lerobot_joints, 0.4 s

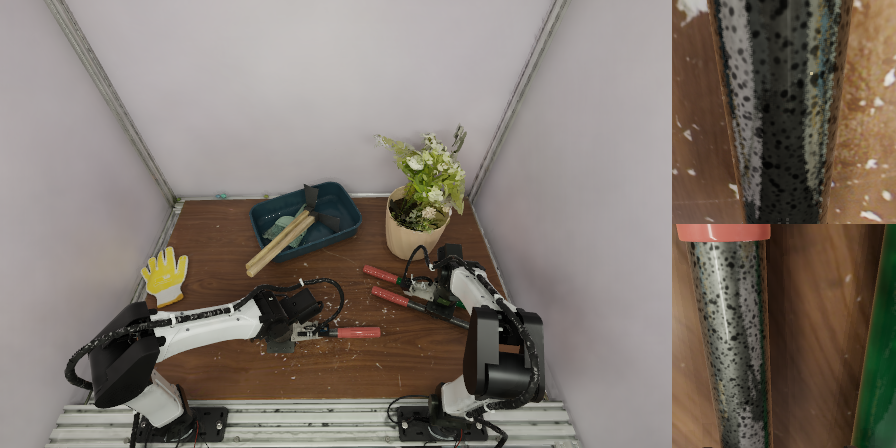R joints -7 87 51 -46 3 -71, 276 -346 40, 15 -6 -99, 89 -44 16, 50. L joints -57 95 59 -48 -14 33, 198 77 48, 26 6 -96, -96 -1 -26, 21. Camera -127 -70 883, 65 1 -76, 0 -100 -1
{"right_j1.pos": -6.6, "right_j2.pos": 87.4, "right_j3.pos": 51.5, "right_j4.pos": -46.1, "right_j5.pos": 2.8, "right_j6.pos": -71.2, "right_grip.pos": 54, "left_j1.pos": -57.2, "left_j2.pos": 95.0, "left_j3.pos": 59.4, "left_j4.pos": -48.5, "left_j5.pos": -14.4, "left_j6.pos": 32.6, "left_grip.pos": 23}

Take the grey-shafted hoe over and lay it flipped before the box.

{"right_j1.pos": -6.7, "right_j2.pos": 88.8, "right_j3.pos": 50.1, "right_j4.pos": -45.4, "right_j5.pos": 2.2, "right_j6.pos": -71.7, "right_grip.pos": 54, "left_j1.pos": -57.3, "left_j2.pos": 96.1, "left_j3.pos": 57.5, "left_j4.pos": -51.2, "left_j5.pos": -15.2, "left_j6.pos": 32.0, "left_grip.pos": 0}
